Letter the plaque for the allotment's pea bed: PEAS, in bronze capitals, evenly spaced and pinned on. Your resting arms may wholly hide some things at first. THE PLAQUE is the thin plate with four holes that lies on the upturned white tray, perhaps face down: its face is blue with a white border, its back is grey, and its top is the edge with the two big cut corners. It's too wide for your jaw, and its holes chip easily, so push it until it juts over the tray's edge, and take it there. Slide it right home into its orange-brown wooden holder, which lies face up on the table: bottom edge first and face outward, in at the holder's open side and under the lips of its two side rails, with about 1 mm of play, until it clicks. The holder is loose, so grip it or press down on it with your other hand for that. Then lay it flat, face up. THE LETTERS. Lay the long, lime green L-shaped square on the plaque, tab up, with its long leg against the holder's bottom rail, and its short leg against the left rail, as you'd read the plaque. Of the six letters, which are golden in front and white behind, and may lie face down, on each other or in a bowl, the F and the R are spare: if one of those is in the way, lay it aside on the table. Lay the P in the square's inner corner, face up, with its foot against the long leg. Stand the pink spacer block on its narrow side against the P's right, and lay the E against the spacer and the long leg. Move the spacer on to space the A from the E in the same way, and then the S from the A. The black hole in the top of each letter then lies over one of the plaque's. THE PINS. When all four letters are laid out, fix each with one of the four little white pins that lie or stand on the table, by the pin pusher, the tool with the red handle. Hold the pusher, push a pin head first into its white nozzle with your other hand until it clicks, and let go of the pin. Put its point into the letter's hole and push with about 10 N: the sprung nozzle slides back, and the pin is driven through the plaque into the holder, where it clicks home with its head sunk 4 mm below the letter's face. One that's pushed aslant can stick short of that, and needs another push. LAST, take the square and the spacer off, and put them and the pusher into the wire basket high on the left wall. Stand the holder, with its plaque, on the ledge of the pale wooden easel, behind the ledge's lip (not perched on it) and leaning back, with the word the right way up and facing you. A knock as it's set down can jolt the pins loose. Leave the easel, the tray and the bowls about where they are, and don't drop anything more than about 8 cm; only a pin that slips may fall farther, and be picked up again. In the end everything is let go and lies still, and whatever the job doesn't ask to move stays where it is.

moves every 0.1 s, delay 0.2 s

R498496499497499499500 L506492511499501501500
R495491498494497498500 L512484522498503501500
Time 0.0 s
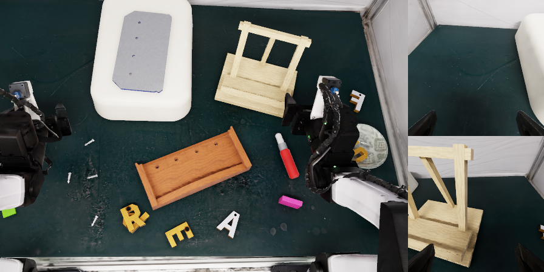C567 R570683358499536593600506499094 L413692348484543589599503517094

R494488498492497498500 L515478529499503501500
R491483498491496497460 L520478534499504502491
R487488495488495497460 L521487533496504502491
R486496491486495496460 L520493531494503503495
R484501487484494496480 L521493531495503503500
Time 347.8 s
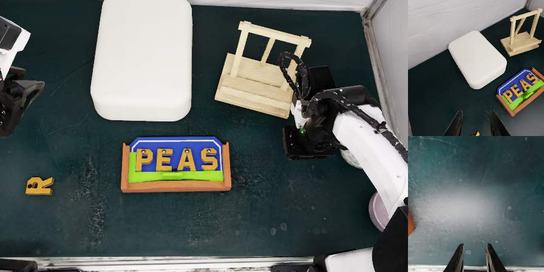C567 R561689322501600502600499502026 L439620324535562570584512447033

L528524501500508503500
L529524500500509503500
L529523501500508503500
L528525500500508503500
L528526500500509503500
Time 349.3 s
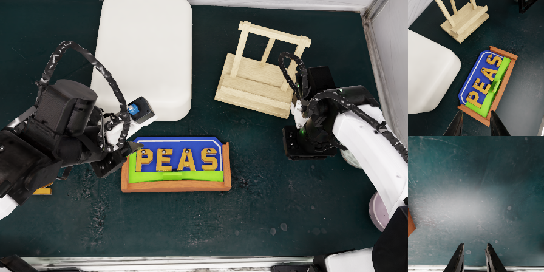C567 R561689322501600502600499502026 L477657316556573538546510412033

L528537496499516502500
L527539496499516502500
L525540496499516502500
L523538495499516501500
L517528496499512500500
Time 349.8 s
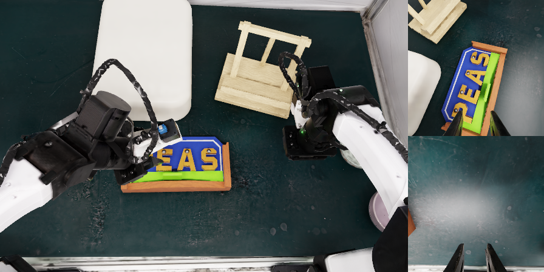C567 R561689322501600502600499502026 L486672314559577525529508405033

L514524497500511500500
L511521498500510500500
L509523497499510501500
L507524496498509502500
L506521496498507501500
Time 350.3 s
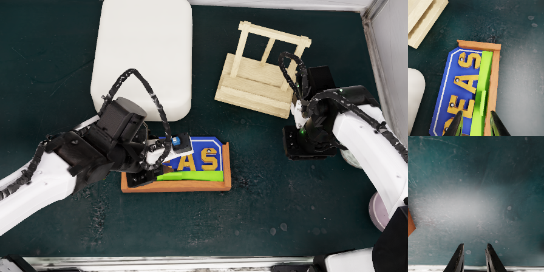C567 R561689322501600502600499502026 L491682314561577516517507402033

L505518496498506501500
L504517496498506501500
L504517496498506501500
L504517496497505502500
L503517496497505502500
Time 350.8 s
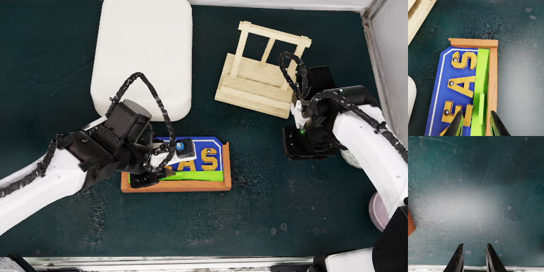C567 R561689322501600502600499502026 L493687313562578512510507401033

L502514496497504502500
L502510496498503501500
L501508497498502501500
L501508496498502501500
L501508496498502501500
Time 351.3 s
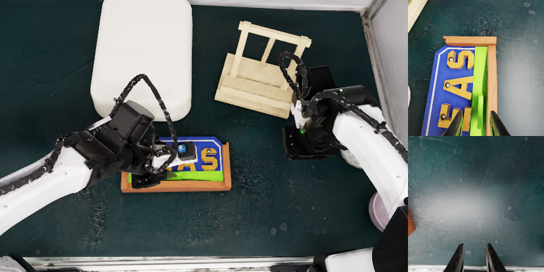C567 R561689322501600502600499502026 L494690313561579510507506400033

L501508496498502501500
L501508496498502501500
L500506496
L500503497
hold
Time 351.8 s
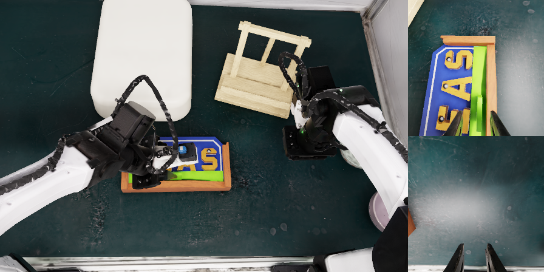C567 R561689322501600502600499502026 L494691313561579508506506400033

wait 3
L500506500499500501500
L500512500498501503500
L500517500497502504500
L501518501497502504500
L501513502498502503500
L502508503499502502500
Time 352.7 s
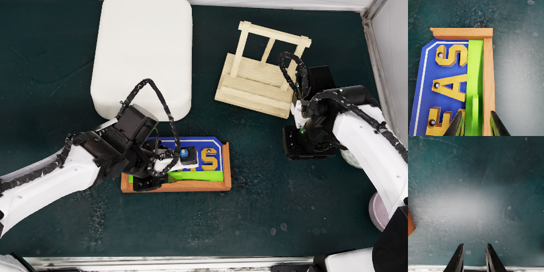C567 R561689322501600502600499502026 L494695312559580505504503400033

L503502504
L503497505
L502497504
L502498504
L502498504
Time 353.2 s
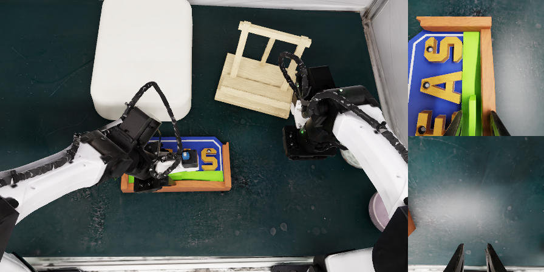C567 R561689322501600502600499502026 L494700311557582501502500400033

L502498504
L502498504501500500467
L501498503501499500467
L500498502500499500487
L500498500500500500494
L500498500500500500494
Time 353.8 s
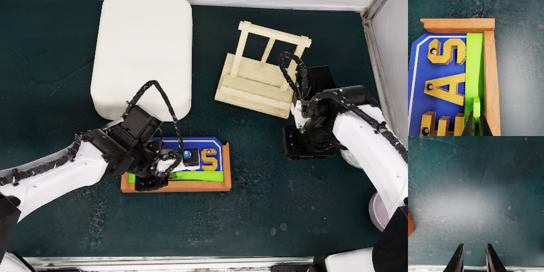C567 R561689322501600502600499502026 L494700312557582502502501400007

L500498500500500500494
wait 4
L500495500500499499494
L500492500501499498494
L500484500502498496494
L500476500504497495494
L499470499505496493494
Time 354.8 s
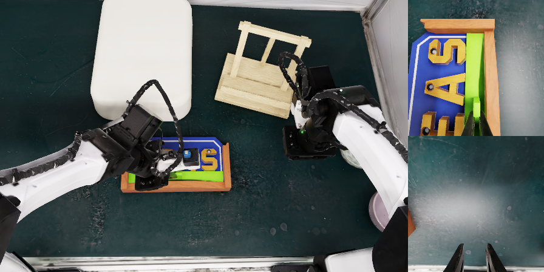C567 R561689322501600502600499502026 L494699312557582501502500400007

L499469499505496493494
L498481498502497495494
L498493497500497498494
L497502496
L497503496
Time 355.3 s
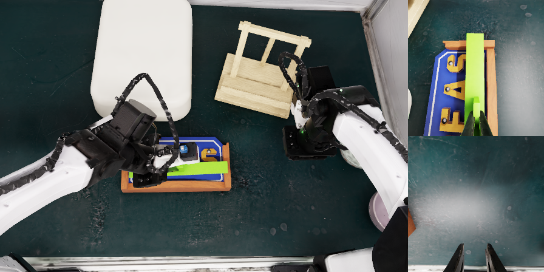C567 R561689322501600502600499502026 L495689313562578509505507400007

L497503496
L497502497
L498500498
L500498500
L500498501
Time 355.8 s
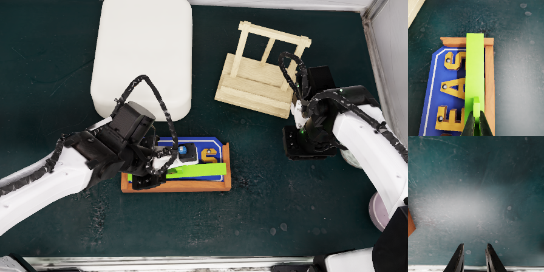C567 R561689322501600502600499502026 L494690312562578508506505400007

hold
hold
hold
hold
L499484501502498499494
L497470501502495498494
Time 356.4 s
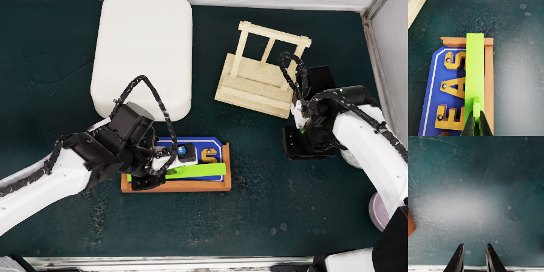C567 R561689322501600502600499502026 L494689312562578508507505400007

L495458501502493498494
L491453503502491498494
L488454505502490499494
L484458504501489500494
L480461504500488501494
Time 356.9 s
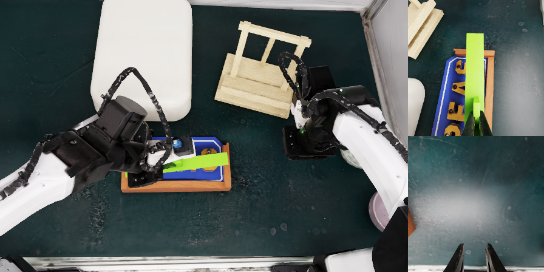C567 R561689322501600502600499502026 L493676312565574516513510401007

L477461505500487500494
L474461506500486500494
L473461506500486500494
L472461507501486500494
L472463507501486500494
